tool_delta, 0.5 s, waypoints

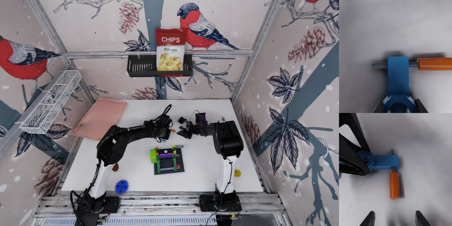R 61 847 554, -76 56 32, 38 -1 93, 40. L -41 862 540, 17 87 45, 94 -1 -34, 34. Camera 881, -1 77 64, 100 1 0

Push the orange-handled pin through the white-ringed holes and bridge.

R500501540507509500501 L500500500500499500466
